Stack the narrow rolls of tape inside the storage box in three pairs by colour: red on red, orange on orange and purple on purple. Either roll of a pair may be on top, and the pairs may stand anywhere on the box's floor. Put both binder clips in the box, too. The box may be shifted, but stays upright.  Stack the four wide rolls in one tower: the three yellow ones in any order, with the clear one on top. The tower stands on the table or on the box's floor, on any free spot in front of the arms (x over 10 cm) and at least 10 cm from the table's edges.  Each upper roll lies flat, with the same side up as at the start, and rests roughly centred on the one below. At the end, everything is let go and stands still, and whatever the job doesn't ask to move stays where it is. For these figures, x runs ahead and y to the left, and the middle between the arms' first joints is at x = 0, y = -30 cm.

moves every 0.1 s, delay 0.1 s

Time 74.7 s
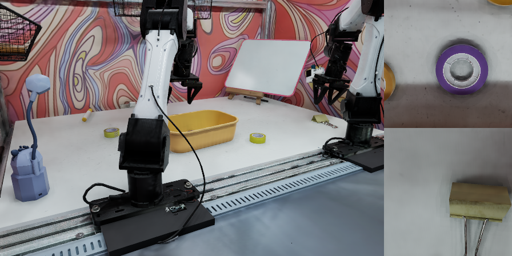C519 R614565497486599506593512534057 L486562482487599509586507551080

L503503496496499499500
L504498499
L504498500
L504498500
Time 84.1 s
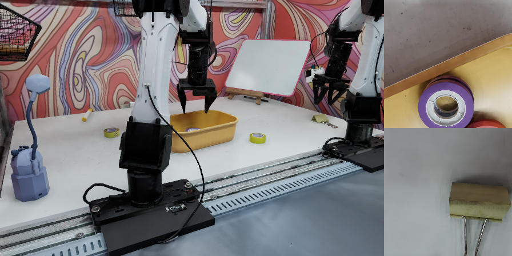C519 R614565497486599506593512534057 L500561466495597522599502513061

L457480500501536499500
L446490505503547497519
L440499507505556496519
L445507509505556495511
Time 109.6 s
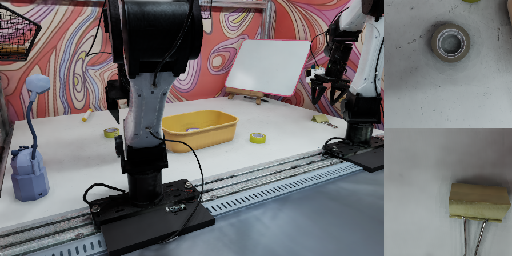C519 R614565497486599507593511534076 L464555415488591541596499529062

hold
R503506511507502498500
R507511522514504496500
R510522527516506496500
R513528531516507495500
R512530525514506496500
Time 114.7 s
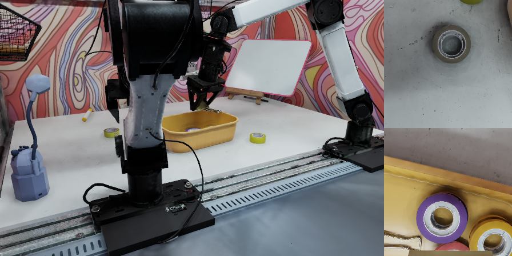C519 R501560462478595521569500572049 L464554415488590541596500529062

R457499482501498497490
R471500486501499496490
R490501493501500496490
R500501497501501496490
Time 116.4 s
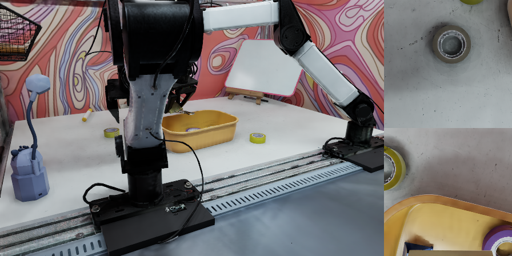C519 R484560456480595522568497574049 L464554415488590542596500529062

R495548503500506504490
R496542502500503504490
R494529501500501505490
R492515501500501506490
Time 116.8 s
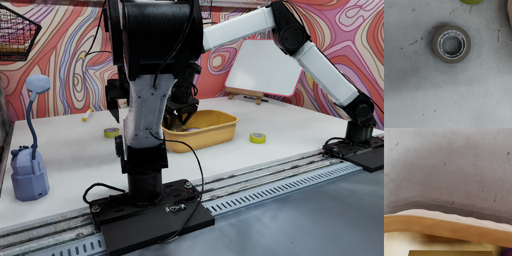C519 R486575456482596523572497570049 L464554415488590542596500529062

R494509500501501504490
R497505500501501503490
R498504500
R500504500
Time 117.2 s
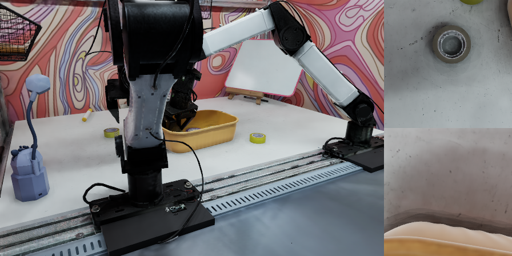C519 R484578456479595524572499569049 L464554415488590542596500529062

R500502500
R500502500
R501503500
hold
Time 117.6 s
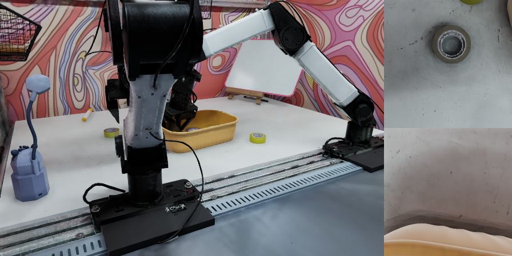C519 R484578457479595524573499569049 L464554415488590542596500529062

hold
R498497500
R498496500
R499496500
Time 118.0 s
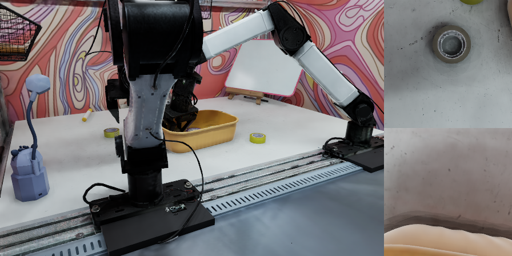C519 R484580456479595524573499569049 L464554415488590542596500529062

R499496500
R500496500
R500496500
R499496500
R500497500
R500497500
R500497500
R500497500
R500497500
R500497500
R500497500
R500497500
R500497500
R500497500
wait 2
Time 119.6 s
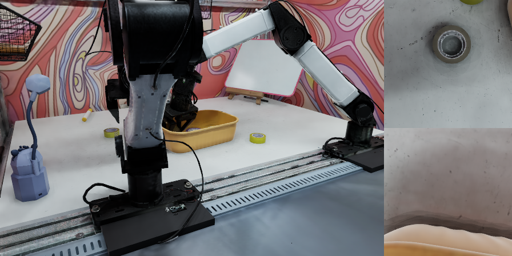C519 R484579457478595524573499569049 L464554415488590542596500529062

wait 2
R500506500
R500511500500499500490
R500510500500499500514
R500509499500499501509
R497504500500499501505
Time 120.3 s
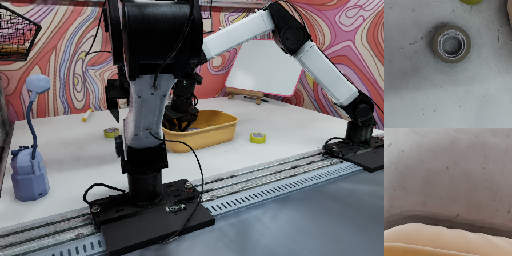C519 R485580456479595524573499569056 L464554415488590542596500529062

R497503500
R496501500
R496501500
R497501500
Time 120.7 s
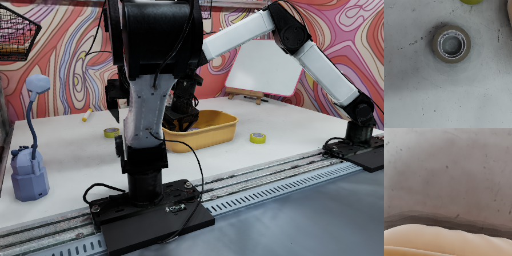C519 R485581456479595524573499569057 L464554415488590542596500529062

R497486500
R496470501501500501500
R497453501
R501444500
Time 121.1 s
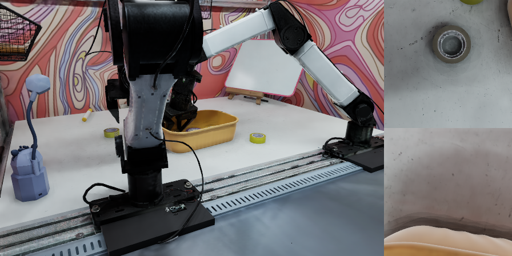C519 R483576457476594524572500569057 L464554415488590542596500529062

R514449493
R524458487500498496500
R535469491500497495500 L510499504500502500500
R539477499500496495500 L520499508499504500500
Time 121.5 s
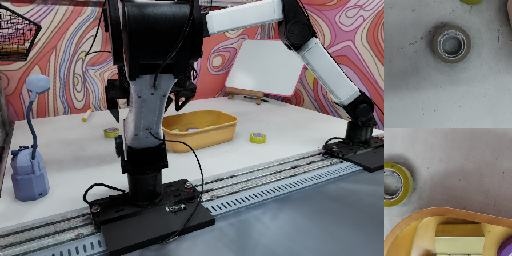C519 R483559455472593525571503570057 L464554415488590542596499529062

R541486524500495494500 L539498517498507500500
R538490545500494495500 L550496523497508501500
R536494565500492496500 L560492531497510501500
R536496574499491497500 L563490536498510502500
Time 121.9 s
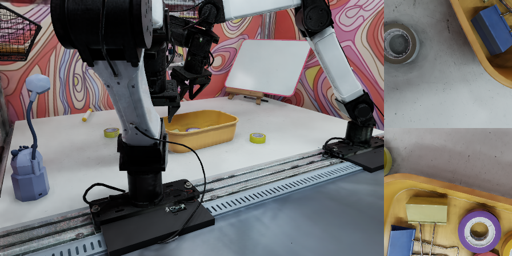C519 R495552461474593524568500573057 L480556419496593537599500512062

R533498572499488499500 L565491538498511502512
R530498567499485500500 L568493538498513502512
R526507560499485500500 L569495538498515502507
R523514555499486500500 L571496538498517503500
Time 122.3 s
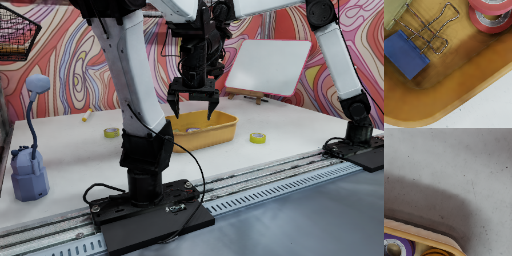C519 R506551487475594524565498576057 L503557430500596529600503491073

R517519540498488500500 L571500537497518503500
R511520528498489501500 L571503535497519504500
R503516513498492501500 L566505531496518504500
R499514503497494500500 L562507526495517504500
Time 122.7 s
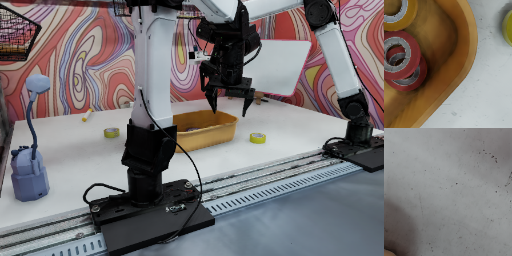C519 R513553502473594523559497581057 L528558444503596526596505472074

R497511499497496500500 L545506516495513504500
R498511499497497500500 L531504509496510504500
R499511499497498500500 L512502500496506504500
R499511499497499500500 L503500498497504503500
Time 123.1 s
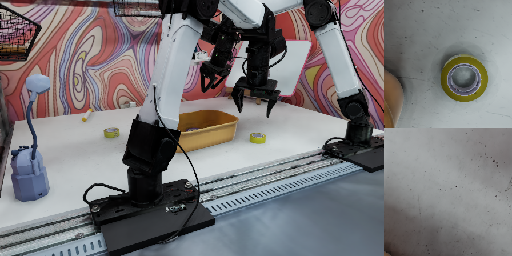C519 R513554502472593522556497583057 L544560451505597524592505461074

R500511498497499499500 L498500496497502503500
R500510499 L497500497497502503500
R501509500 L498500497497502502500
R501508500 L498500498498502502500
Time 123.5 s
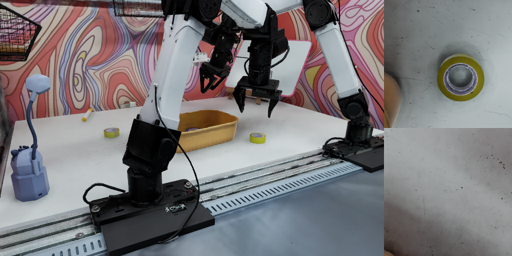C519 R512555502471594520554499584057 L545560451504597523591506460074

R501504501 L498501498498502502500
R501501501 L498501498
hold
hold
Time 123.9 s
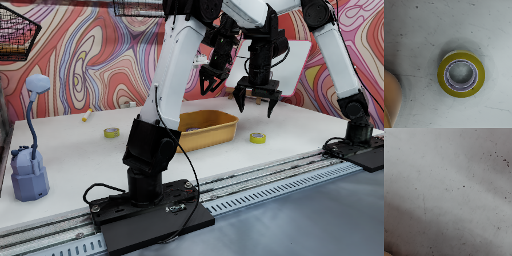C519 R512556502472594519554499584057 L544560450503598521590507458074

hold
hold
hold
L511501513507499495492
L522502525513499490492
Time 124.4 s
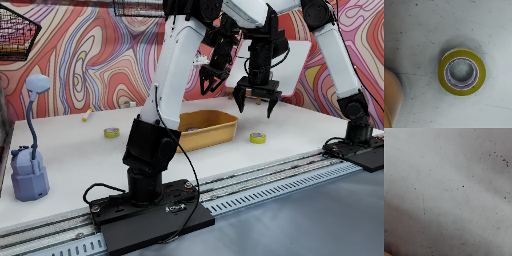C519 R512556502472594519554499584057 L544560450502598521590507458072

L524512527515499488495
L520524522514499489500
L510539511511499492500
L504546506510499493500
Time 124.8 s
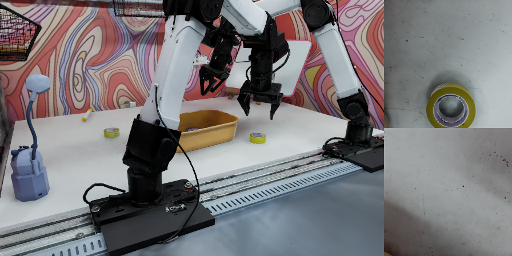C519 R512556502472594519554499584057 L549565455511595531591503458066

L503539505509499493500
L504528507510499493500
L507516510510499492500
L505513508509499493500
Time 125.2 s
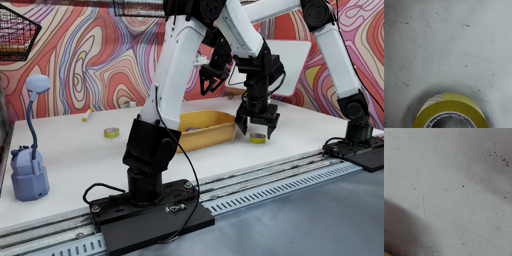C519 R512556502472594519554499584057 L548579454514593534591502458066

L501512503507499496500
L497513499504499498500
L497509500503499499473
L496508498502499500473
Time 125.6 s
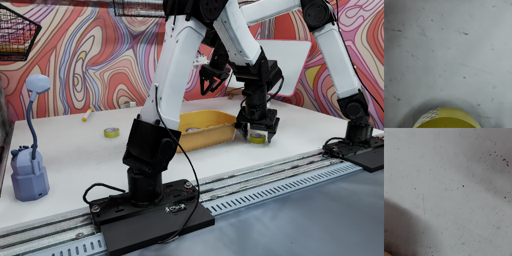C519 R512556502472594519554499584057 L549581455518590539591500458060

L494508496500499501486
L494509495500499501492
L494509495500499501492
L494509495500499501492
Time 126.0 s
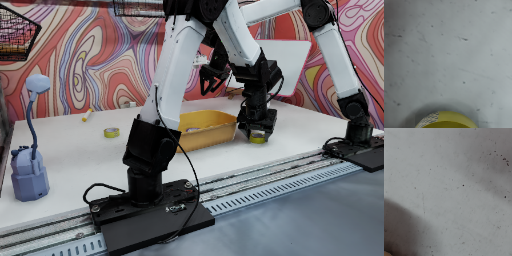C519 R512556502472594519554499584057 L549581455519590540591500458048

L497488497
L500468499499500501490
L500447499
L501428501
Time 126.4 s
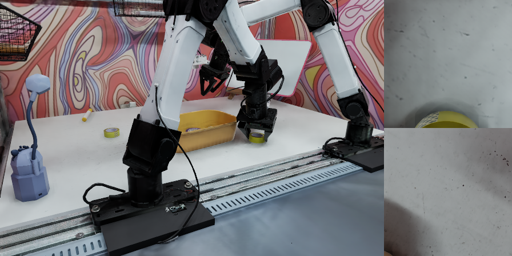C519 R512556502472594519554499584057 L549579455517591538591500458048

L493425497
L483432493
L459455489499502501490
L441472489498504501490
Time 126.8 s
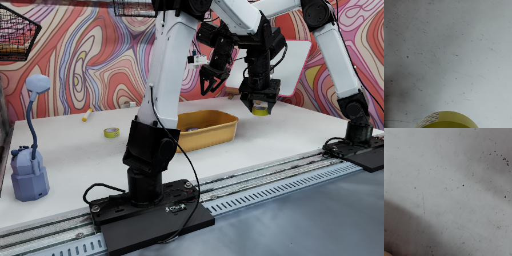C519 R512556502472594519554499584057 L549558456519590540590499457048

L423486490499504501490
L418495489499506501490
L422499488500509500490
L426499489501511499490
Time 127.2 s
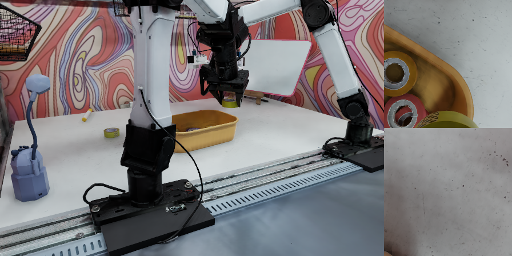C519 R512556502472594519554499584057 L524554454517591538591500458048

L427500490502512499490
L429499489502514499490
L431502489502515499490
L432504488502515498490
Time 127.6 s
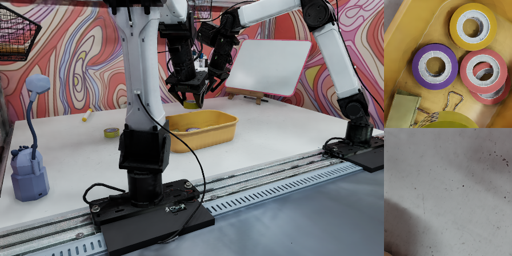C519 R512556502472594519554499584057 L496555453518591536590500456048

L433509487502515498490
L434512486502516498490
L441515487502515498490
L447515490501515498490
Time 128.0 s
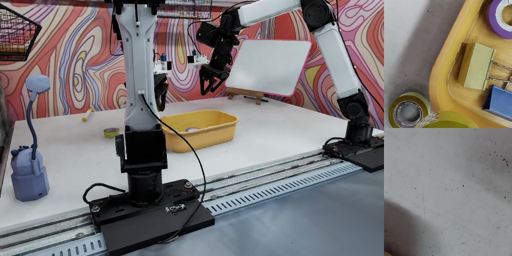C519 R512556502472594519554499584057 L469558450520591535587499451048

L463508495503513498490
L474501500505511499490
L491498500505509498490
L500497501504507498490
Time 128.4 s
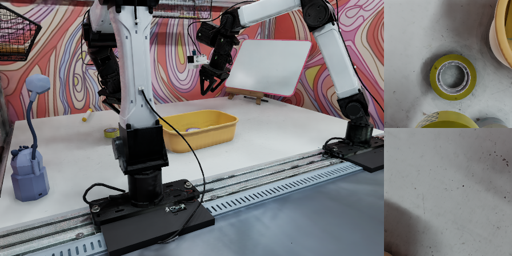C519 R512556502472594519554499584057 L455562447523592532583499445048

L504496501503504498490
L504496501502503498490
L504496501502502497490
L504496502502501497490
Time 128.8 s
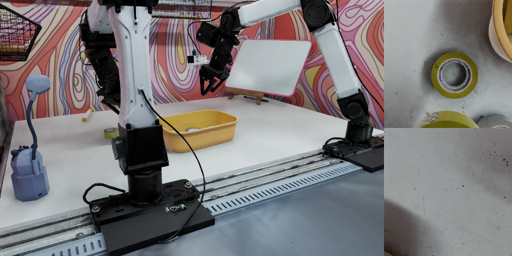C519 R512556502472594519554499584057 L454562447524591532581500441048

L503497501
L502498501
hold
hold
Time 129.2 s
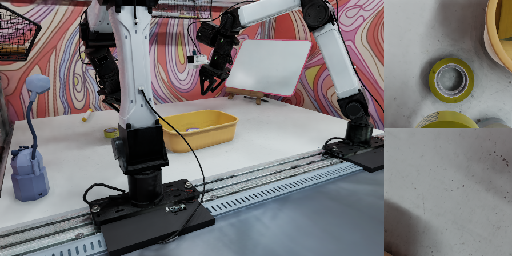C519 R512556502472594519554499584057 L455561448527590533580499440048

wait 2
L501502507500499502490
L504505515500498503490
L511514522499499502490
L515524527
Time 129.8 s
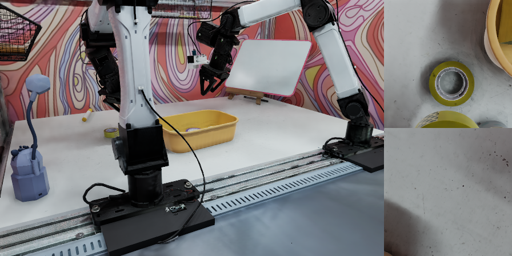C519 R512556502472594519554499584057 L456562449527590534580498440048

L513531520
L507533512501498503490
L502530504502497504490
L500529499502498504490
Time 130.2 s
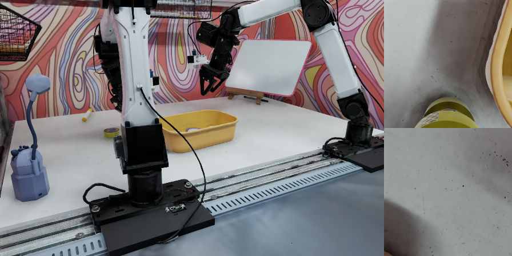C519 R512556502472594519554499584057 L462569455528590533579498438048

L498522499502498503490
L497516499502497501490
L498511500
L499509500
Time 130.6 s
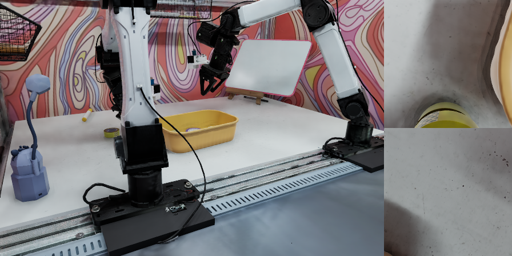C519 R512556502472594519554499584057 L462574454527590535579500439048

L499508499
L500508498
L500507497
L500505498
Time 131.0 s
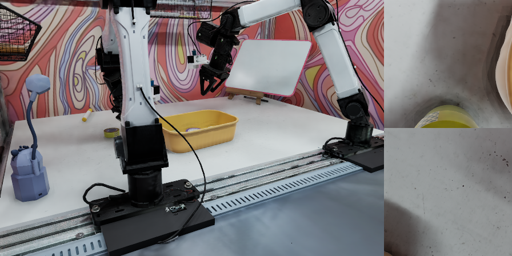C519 R512556502472594519554499584057 L462575455527589536580500440048

L499502499
hold
hold
hold
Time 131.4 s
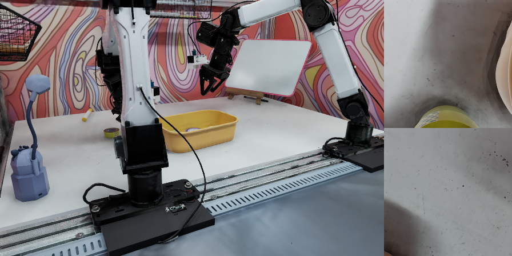C519 R512556502472594519554499584057 L462576454527589536580500440048

L500501499499500501514
L500500499499500501509
L500500499499501501505
hold
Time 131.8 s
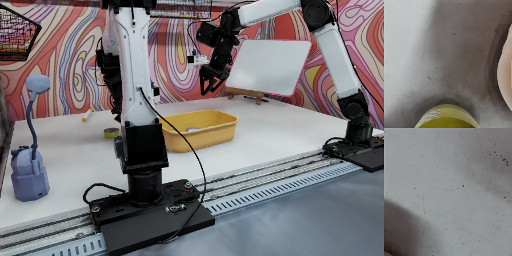C519 R512556502472594519554499584057 L461576454526590536581500441057

hold
hold
hold
L501484501500500499500
L500469502
